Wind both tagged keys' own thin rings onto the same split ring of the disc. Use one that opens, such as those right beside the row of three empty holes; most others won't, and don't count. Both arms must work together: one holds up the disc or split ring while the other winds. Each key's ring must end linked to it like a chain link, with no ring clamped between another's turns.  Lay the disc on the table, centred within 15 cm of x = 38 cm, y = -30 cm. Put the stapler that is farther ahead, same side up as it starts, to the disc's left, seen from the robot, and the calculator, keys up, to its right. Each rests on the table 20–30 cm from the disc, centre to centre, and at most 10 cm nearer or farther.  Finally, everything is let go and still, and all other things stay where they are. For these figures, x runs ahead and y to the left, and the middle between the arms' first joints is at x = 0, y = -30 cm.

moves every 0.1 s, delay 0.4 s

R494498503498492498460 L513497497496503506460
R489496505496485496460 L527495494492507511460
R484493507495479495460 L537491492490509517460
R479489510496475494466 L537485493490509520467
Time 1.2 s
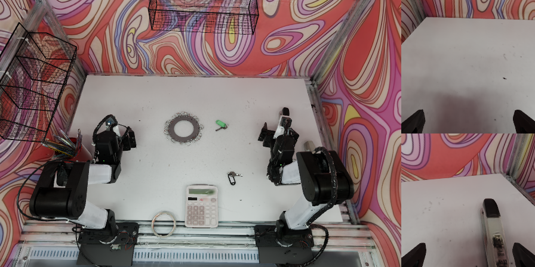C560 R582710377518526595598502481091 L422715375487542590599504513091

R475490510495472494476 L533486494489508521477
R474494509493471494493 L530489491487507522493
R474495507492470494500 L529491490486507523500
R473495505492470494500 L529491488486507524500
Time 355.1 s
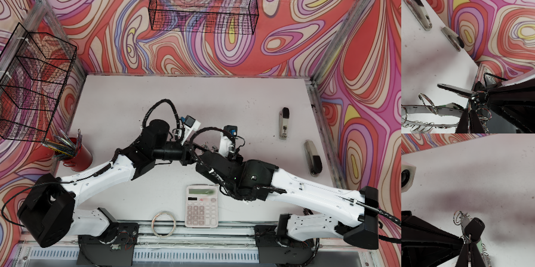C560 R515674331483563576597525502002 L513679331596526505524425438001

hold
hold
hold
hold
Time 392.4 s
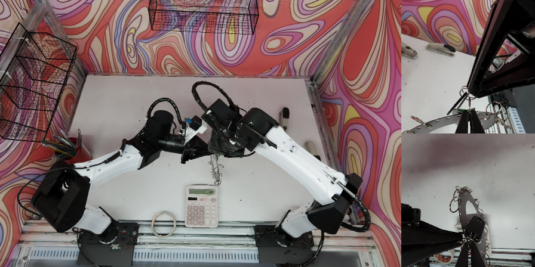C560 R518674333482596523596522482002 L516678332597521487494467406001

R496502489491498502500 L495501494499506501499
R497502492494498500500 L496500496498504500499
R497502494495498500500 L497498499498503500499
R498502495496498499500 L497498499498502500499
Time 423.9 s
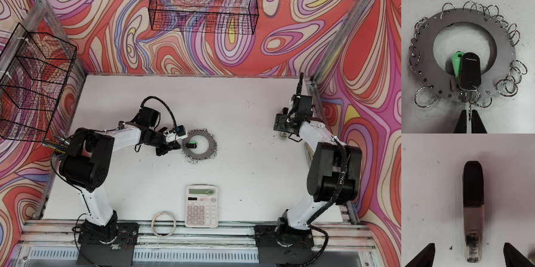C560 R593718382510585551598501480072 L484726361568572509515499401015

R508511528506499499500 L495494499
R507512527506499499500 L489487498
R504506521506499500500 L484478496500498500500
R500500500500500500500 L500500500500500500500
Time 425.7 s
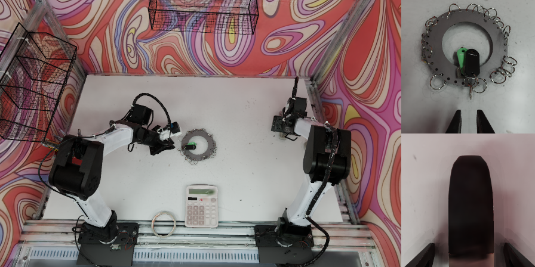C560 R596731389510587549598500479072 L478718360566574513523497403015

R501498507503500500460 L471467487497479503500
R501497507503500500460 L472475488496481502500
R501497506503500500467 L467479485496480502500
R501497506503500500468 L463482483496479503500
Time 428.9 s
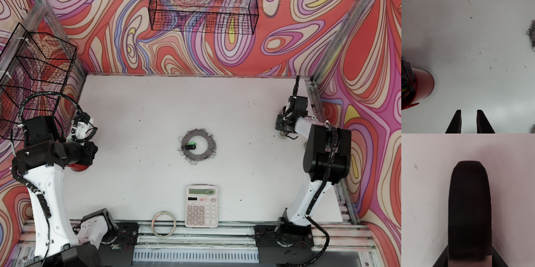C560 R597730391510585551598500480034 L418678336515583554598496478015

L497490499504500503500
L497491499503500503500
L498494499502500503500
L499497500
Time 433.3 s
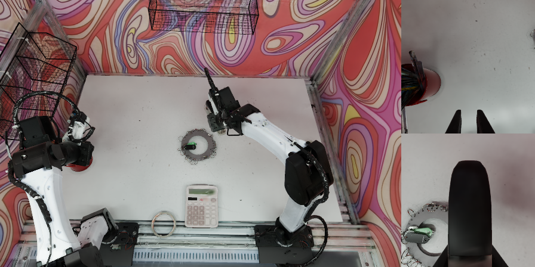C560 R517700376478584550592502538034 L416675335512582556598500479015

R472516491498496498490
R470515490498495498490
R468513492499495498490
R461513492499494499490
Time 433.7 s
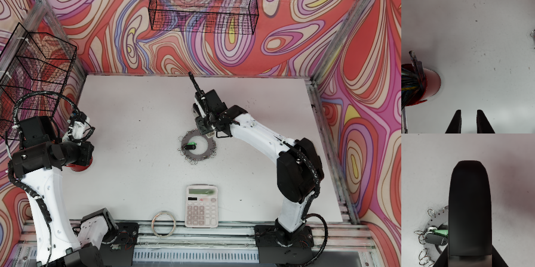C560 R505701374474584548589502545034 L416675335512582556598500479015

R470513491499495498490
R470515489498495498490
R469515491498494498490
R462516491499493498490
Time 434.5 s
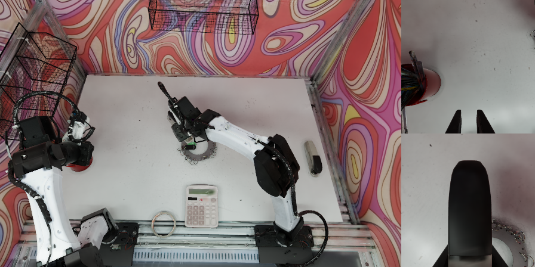C560 R483705370467584544581502558034 L416675335512582556598500479015

R471517488498493497490
R471519486498492497490
R471519485497492496490
R463519487498491496490
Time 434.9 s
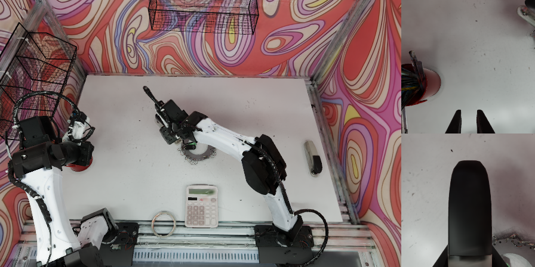C560 R472707368464583542577502564034 L416675335512582556598500479015

R471518487498492496490
R473523484497492496490
R473526483497492495490
R473526487498492496490
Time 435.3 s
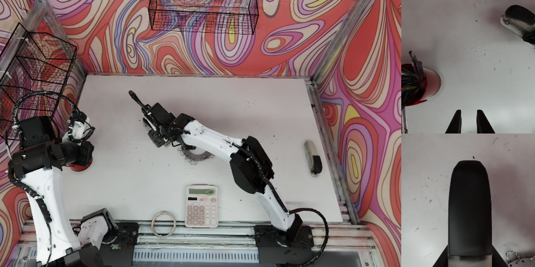C560 R458709366460583539572502570033 L416675335512582556598500479015

R477532487498493496490
R484536486497494495490
R489533489497495495490
R494532492497497496490
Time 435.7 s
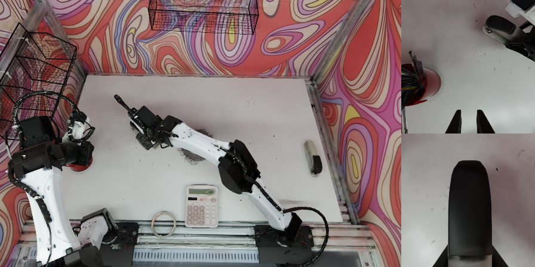C560 R449712364457582537567502574033 L416675335512582556598500479015

R498529493498498497490
R500526495498498497490
R500527495499498498490
R500526495499498498490
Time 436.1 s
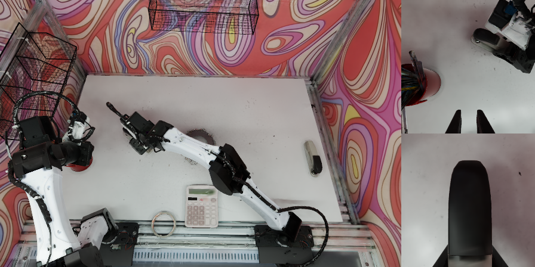C560 R443719362456583534563501578033 L416675335512582556598500479015

R501527495498499497490
R500524495498499498490
R499523495
R499526495
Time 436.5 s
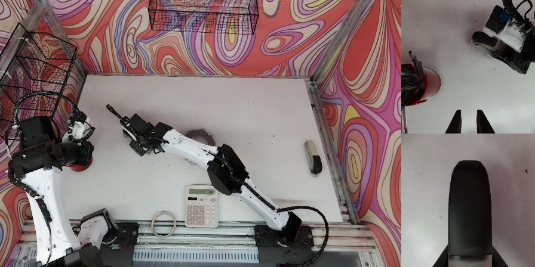C560 R442723362457584533562501578033 L416675335512582556598500479015

R501527494498499497490
R501525494498499497490
R501523494498499497490
R502522494498499497490
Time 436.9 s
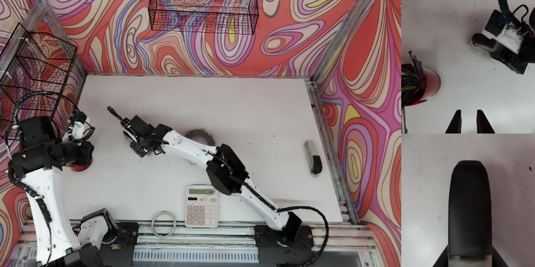C560 R442724362456583533562501578033 L416675335512582556598500479015

R502522494498499497490
R502522494498499497490
R502520494498499497490
R501514495
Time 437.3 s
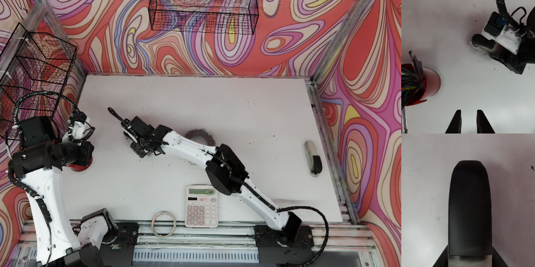C560 R442724362456583534562501578033 L416675335512582556598500479015

R500505497
R499498500
R500497501
R500497501
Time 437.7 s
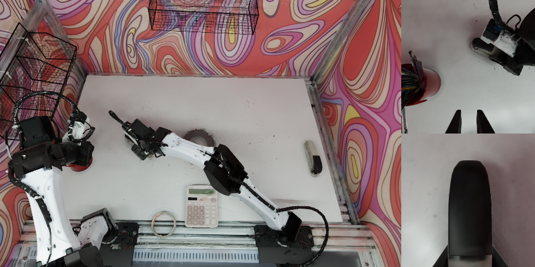C560 R443731360458585531562501579033 L416675335512582556598500479015

R500497501
R500497501
R501497501
R501498501
R500498500
R500498500
R500498501
R500498501500500500534
R500498501500500500534
R500498500500500500529
R502499500
R503499499
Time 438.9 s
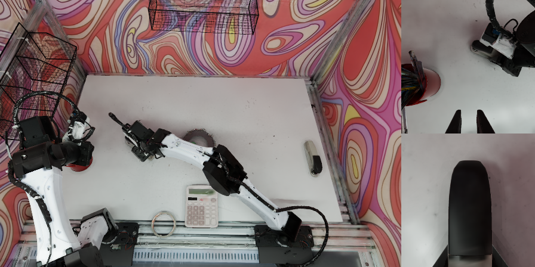C560 R442731360458585531561501579035 L416675335512582556598500479015

R503500499
R503500499
R503500499
R503500499
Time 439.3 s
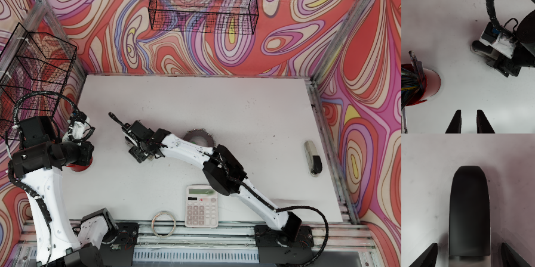C560 R442730360457585532561501579066 L416675335512582556598500479015

R506483497
R509467495
R513452492
R514441491500499501500
R522446487498496498486
R531460482495493494486
R538478478491489490492
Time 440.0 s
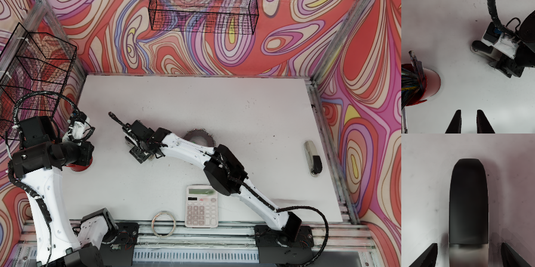C560 R444728359459586531561501579066 L416675335512582556598500479015

R543489475489486488500
R542498478488487488500
R544501476488486487500
R544499473487485488500
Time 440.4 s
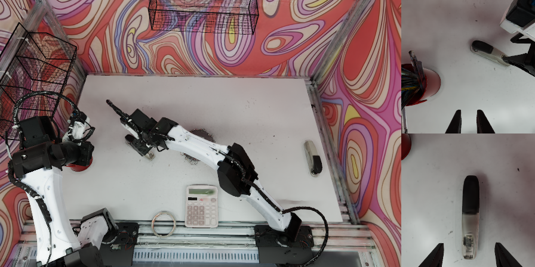C560 R448707356456585529558502582053 L416675335512582556598500479015

R541499472488485488500
R543497471487485489500
R545499470487484489500
R544501471487485489500
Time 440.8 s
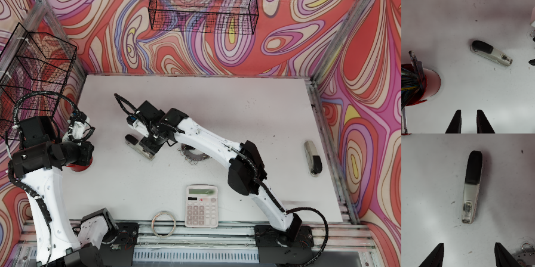C560 R459702351461590516548505587053 L416675335512582556598500479015

R545506470487485489500
R546510469487485489500
R546512469487485489500
R546513469487485489500
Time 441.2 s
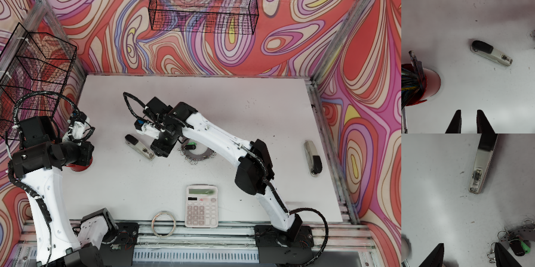C560 R470699344467594502537510592053 L416675335512582556598500479015

R545514470487485490500
R547516469487485490500
R535512476489489492500
R532513477489489493500
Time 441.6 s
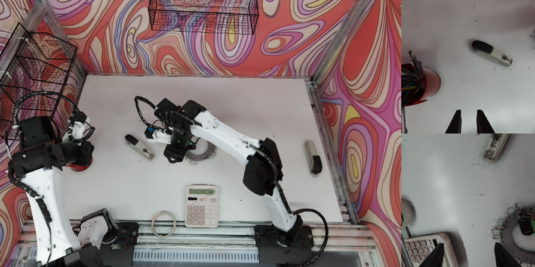C560 R482700337476596490525516595053 L416675335512582556598500479015

R529513479490490493500
R532516477489490492500
R529513479490491493500
R524513482490492494500
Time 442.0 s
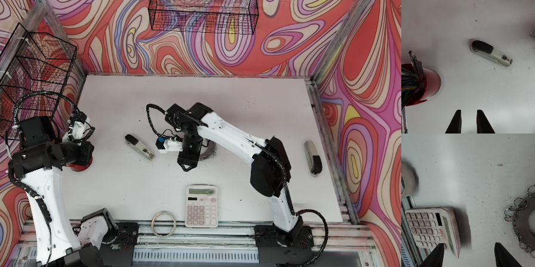C560 R493704331485597479514523596053 L416675335512582556598500479015

R519512484491493494500
R516511485491495495500
R515513485491496494500
R516514484491496493500
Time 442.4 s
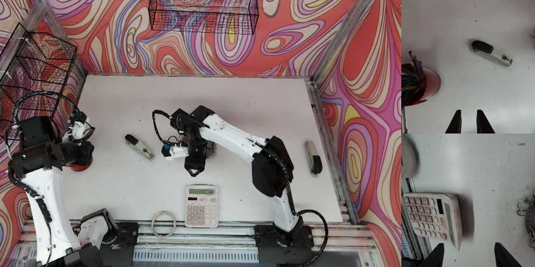C560 R499707328492596473508528596053 L416675335512582556598500479015

R516515485491496493500
R516516485491496493500
R515516486491497493500
R514514487491498493500
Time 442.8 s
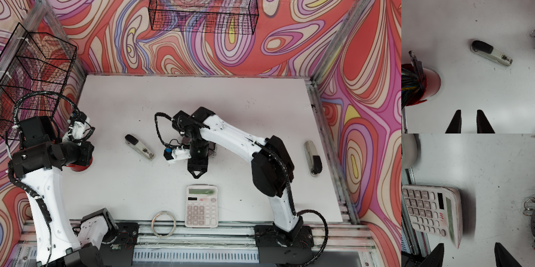C560 R501709326494595471503529596053 L416675335512582556598500479015

R513512488492499493500
R512512488492500493500
R512512488492500493500
R512512488492500493500
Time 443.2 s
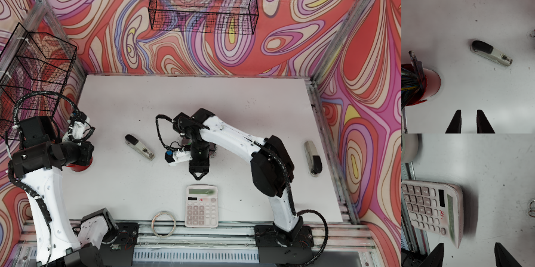C560 R502710325495595469500531595053 L416675335512582556598500479015

R511511489492500494500
R508508492494500495500
R504504495497500498500
R501500498
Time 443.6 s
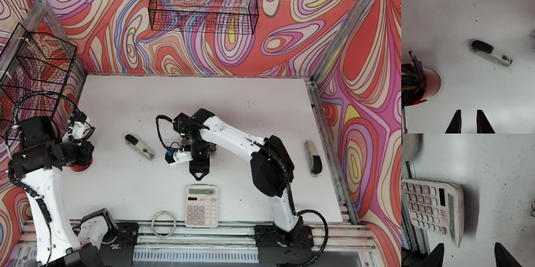C560 R503711325497595468500532595053 L416675335512582556598500479015

hold
R499498500
hold
hold
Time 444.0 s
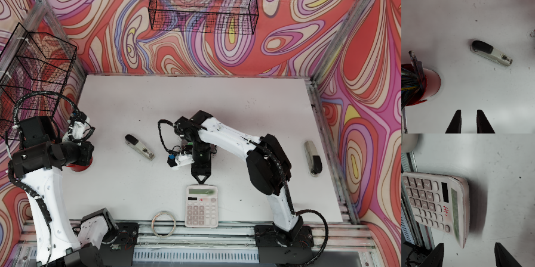C560 R505714323501593463502537593053 L416675335512582556598500479015

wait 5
R500508495498501500500
R500516490496501500500
R499516492496502501500
R495516494497502502500
R493516496498502503500
R493517495498502502500
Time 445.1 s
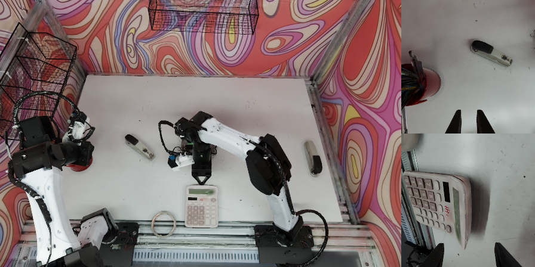C560 R506715321502592461502539592053 L416675335512582556598500479015

R494517495
R493516496
R494515496
R494513497
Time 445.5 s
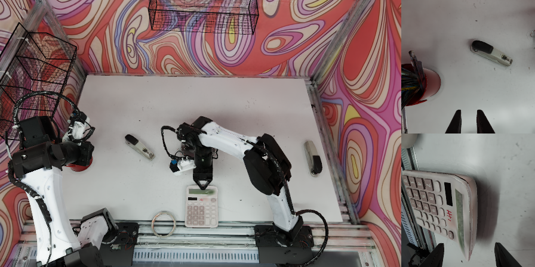C560 R507719318501590457503543590053 L416675335512582556598500479015

R494513498
R494513497
R495513497
R495511498
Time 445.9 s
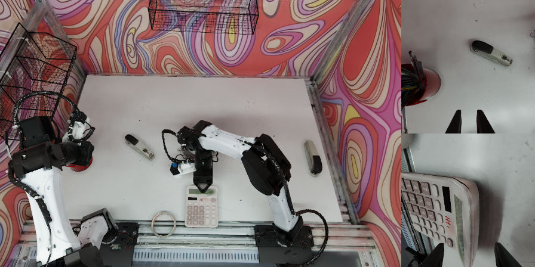C560 R506722317500590456503544590053 L416675335512582556598500479015

R495508499
R495507500
R496506499
R496506499
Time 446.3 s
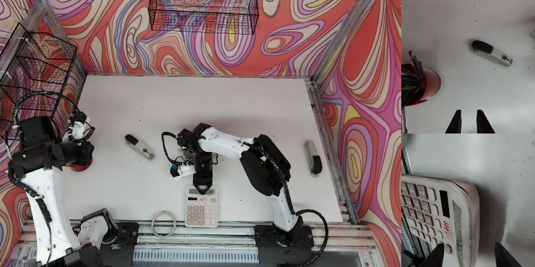C560 R506724316500590456503544590053 L416675335512582556598500479015

R497506499
R497506499
R499505499
R499504500
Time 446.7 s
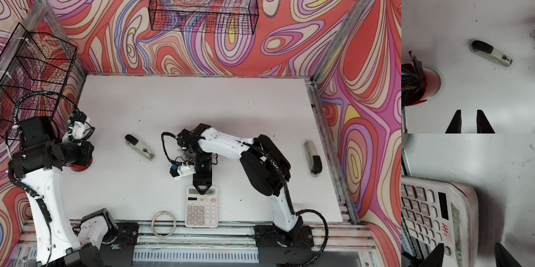C560 R506725316499590456503544590053 L416675335512582556598500479015

hold
hold
hold
hold
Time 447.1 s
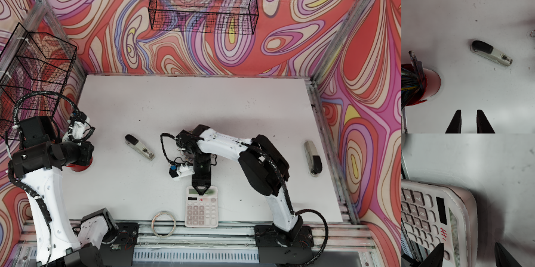C560 R505726316500590456503544590053 L416675335512582556598500479015

hold
R500499500500500500460
R500499500500500500460
R500499500500500500467
R500501504502499500480
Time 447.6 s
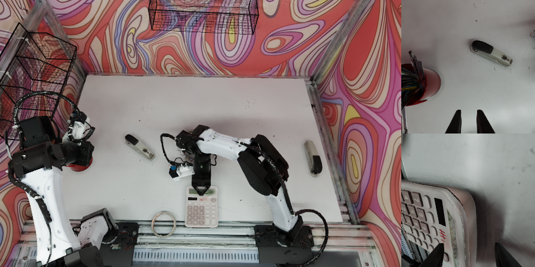C560 R505726316500590456504544590053 L416675335512582556598500479015

R500501504502499500481
R500501504502500500481
R500501504
R500501504
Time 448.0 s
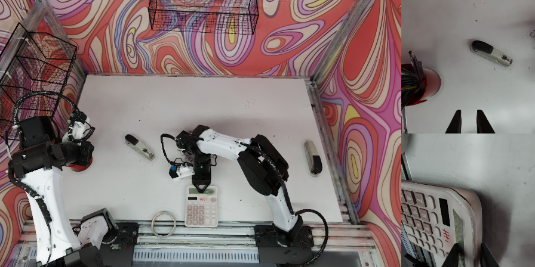C560 R505726315499589454504546589021 L416675335512582556598500479015

R500501503
R500501503
R500501503
R500501503
R499500503
R499500503
R499500502
R499500502
R499500502
R500501502
R499500502
R499500502
R499500502
R500488502
R499476502
R502465503
R506456498497502500490
R518454496493507499490
R529454496491511499490
R539460501490515498490
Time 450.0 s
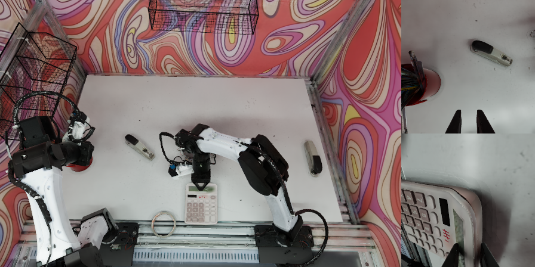C560 R504725318500592460503540591021 L416675335512582556598500479015

R542467504490517499490
R538475498489515499490
R539480496488516499490
R538481497488516499490
